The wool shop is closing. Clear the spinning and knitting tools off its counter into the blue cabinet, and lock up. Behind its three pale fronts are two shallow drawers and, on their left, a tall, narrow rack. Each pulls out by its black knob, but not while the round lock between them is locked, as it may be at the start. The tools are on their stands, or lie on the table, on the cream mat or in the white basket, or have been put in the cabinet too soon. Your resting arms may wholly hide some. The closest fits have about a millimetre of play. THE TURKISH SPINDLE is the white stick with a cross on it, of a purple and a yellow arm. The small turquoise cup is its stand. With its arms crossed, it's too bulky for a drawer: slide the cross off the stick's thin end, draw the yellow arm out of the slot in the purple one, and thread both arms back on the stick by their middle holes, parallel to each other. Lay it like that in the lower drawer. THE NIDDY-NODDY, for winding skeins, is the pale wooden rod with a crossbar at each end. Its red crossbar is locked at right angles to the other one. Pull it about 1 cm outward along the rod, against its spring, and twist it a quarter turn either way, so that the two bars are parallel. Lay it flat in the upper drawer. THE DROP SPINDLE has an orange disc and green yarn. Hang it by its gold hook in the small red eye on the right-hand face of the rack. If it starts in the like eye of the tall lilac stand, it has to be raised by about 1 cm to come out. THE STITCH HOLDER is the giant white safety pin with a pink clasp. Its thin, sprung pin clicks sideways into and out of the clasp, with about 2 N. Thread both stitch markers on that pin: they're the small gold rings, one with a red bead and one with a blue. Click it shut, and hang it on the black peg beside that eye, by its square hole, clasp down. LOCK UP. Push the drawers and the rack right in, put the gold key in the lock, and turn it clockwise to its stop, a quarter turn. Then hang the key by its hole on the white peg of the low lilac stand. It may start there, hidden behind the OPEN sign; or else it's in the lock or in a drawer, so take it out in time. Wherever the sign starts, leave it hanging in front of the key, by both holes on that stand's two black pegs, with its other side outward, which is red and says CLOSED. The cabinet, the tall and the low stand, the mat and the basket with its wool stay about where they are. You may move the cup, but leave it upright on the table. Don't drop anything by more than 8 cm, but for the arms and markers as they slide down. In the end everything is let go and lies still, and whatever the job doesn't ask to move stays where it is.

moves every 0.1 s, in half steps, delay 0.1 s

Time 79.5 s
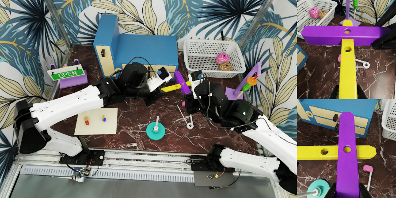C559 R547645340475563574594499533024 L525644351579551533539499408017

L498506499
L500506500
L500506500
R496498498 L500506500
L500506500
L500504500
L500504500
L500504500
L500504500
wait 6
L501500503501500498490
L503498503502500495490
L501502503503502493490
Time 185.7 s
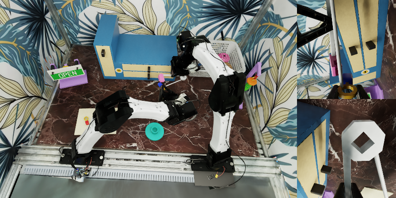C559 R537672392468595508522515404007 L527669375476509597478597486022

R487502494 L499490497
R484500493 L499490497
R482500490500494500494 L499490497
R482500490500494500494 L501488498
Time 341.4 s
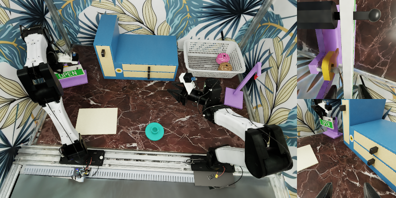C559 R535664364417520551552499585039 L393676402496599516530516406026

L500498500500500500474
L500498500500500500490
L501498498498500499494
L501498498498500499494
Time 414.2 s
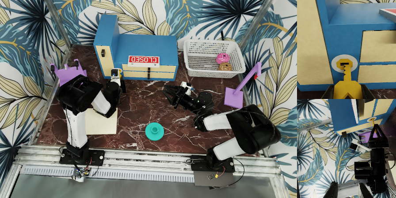C559 R526661361416496554484597482026 L462689404501516599600500500031

L488508493
L490506493
L490506493
L490506493
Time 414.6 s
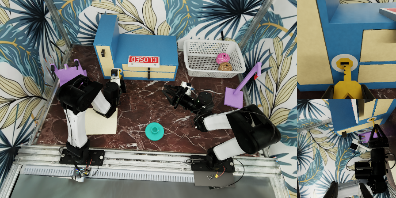C559 R526661361416496554484597482026 L462689404501516599600499499032

L490504493
L490504493
L494504493
L500500496
L501496498
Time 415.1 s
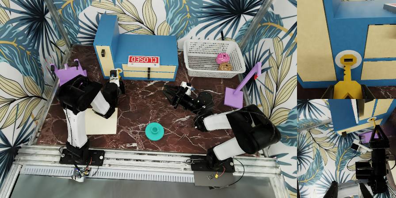C559 R526661361416496554484597482026 L461690404500518598600500500032

L503496499
L503498499
hold
hold
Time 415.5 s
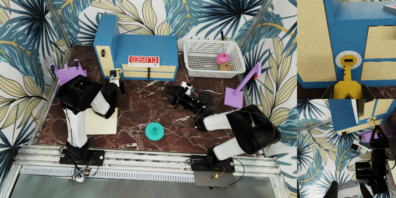C559 R526661361416496554484597482026 L461690404500517599600500500032

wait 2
L500500500
L500498500
L502498501
L502496501501500498490
L502496501
L502496501
L502496501
L502496501
L500496500
L499496502
L499496502
L499496502
L499496502
L499496502
L499496502
L502496501
L502496501
L500496500
L500496500
L499496502
L500496500
L501496503
L501494503
L501494503503500499490
L503492503
L502492505
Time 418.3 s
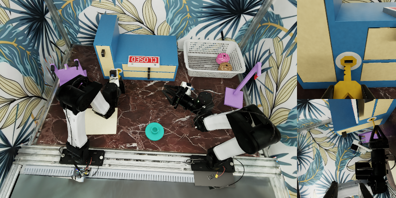C559 R526661361416496554484597482026 L461689404500516599600499500032

L504490506
L503488508505500498490
L503488508
L503490508
L503490508
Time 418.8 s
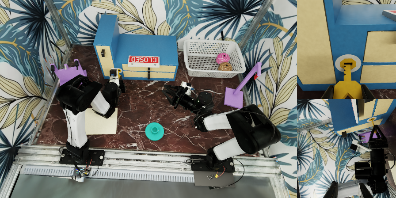C559 R526661361416496554484597482026 L461688404500516599600499500032

L504490506
L504492506
L502494505
L502494505
L502494505
L502494505
L503494503
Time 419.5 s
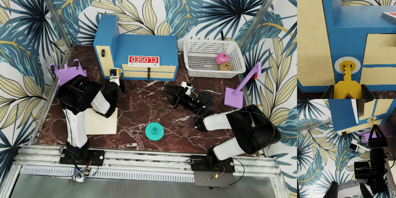C559 R526661361416496554484597482026 L461688405500515599600498500032

L503494503
L501494503
L501492503
L501492503
L501494503
L501494503
L501494503
L501494503
L501494503
L500496504
L501502507500500500490
L500508509497500501490
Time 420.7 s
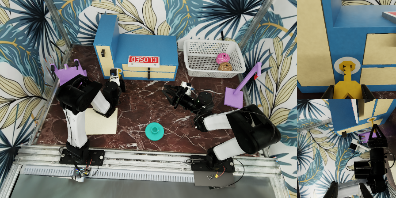C559 R526661361416496554484597482026 L461688405500516599600499500032

L503508512497500503490
L502508514495500502490
L501504518
L501502518
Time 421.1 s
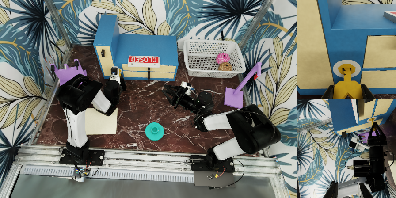C559 R526661361416496554484597482026 L462688407499517599600500502032

L500502515
L500502515
L501502518
L502502516
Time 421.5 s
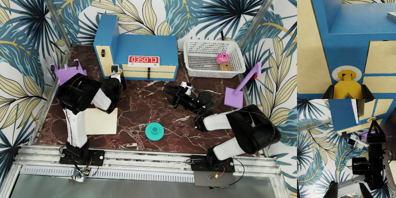C559 R526661361416496554484597482026 L462688410498518598600500502032

L500502515
L501502512
L500502509
L499502506
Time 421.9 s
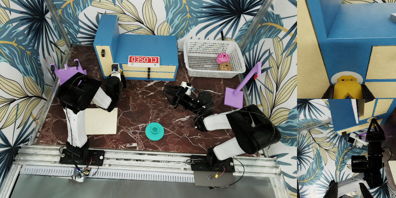C559 R526661361416496554484597482026 L462688411498519598600500502032

L500502504
L501502503
L501502503
hold
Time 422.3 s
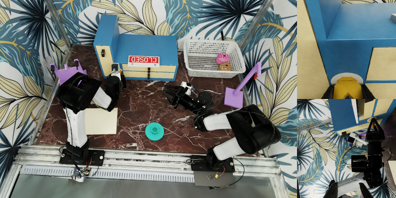C559 R526661361416496554484597482026 L462688412498519598600500502032

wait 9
L499502502499502506490
L497502501500500511490
L496502498500500524490
L495502498501500533490
L495502496500498544490
L498502495500498550490
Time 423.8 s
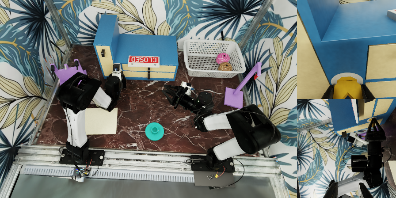C559 R526661361416496554484597482026 L462688412498518598599512500032

L495502496500496555490
L493502495501496557490
L493500495503496558490
L495500496503496558490
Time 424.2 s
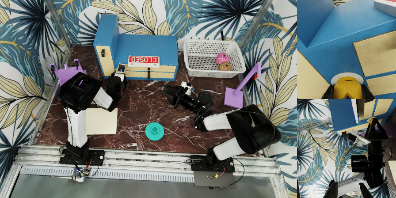C559 R526661361416496554484597482026 L462687412494516598593537500032

L495500496503494558490
L495498496503494558490
L495498496501496557490
L495498496502496555490
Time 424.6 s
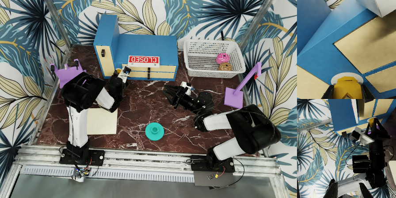C559 R526661361416496554484597482026 L463686412489513599580560501032

L497498497502496555490
L497496497504496556490
L497496497504496556490
L497496497504498556490
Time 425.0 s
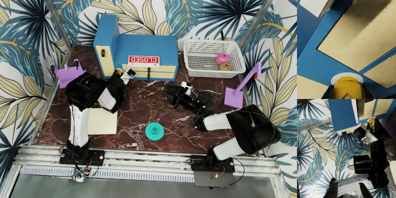C559 R526661361416496554484597482026 L464685412486508599561579502032

L497496497502498555490
L498496495502496555490
L500496496502496555490
L500496496502496555490
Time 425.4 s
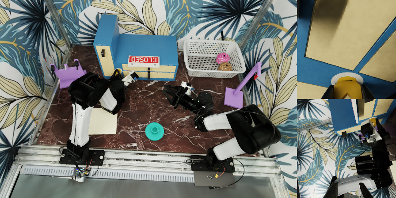C559 R526661361416496554484597482026 L465685412485504599538592503032

L497498497501496557490
L500500496498498558490
L500502496497498557490
L502504495495498557490
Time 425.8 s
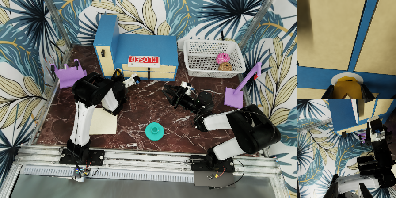C559 R526661361416496554484597482026 L466684412484499599511599503032

L502504496494500554490
L502504496493500551490
L502506496494500543490
L502506496494500534490
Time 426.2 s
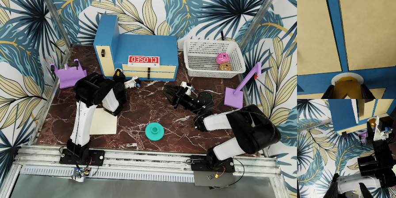C559 R526661361416496554484597482026 L467684412484498599488599500032

L502506496497500523490
L502506496497502516490
L500506496496502514490
L500506496496502514490
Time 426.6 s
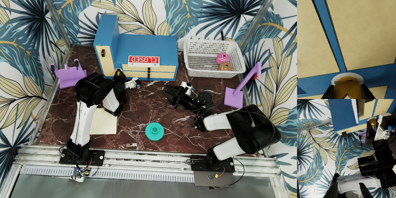C559 R526661361416496554484597482026 L467684412483497599483599500032

L500506496497502512490
L502506496497502512490
L502506496498502510490
L502506496497502507490
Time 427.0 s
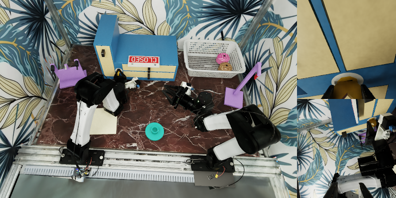C559 R526661361416496554484597482026 L467685412483497599481598500031

L500506496498502505490
L500506496
L500506496
L500506496
